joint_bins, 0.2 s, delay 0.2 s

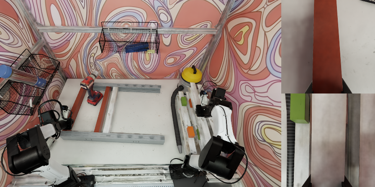R joints -30 75 62 -53 -9 -21, 275 -432 163, 43 -6 -90, -12 -99 1, 34. L joints 22 96 42 1 20 25, 372 393 35, 64 -10 -76, -16 -99 0, 30. Camera -118 -16 872, 63 -8 -77, -12 -99 1

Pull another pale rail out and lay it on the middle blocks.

128 129 126 127 129 128 0 128 128 128 128 128 128 0
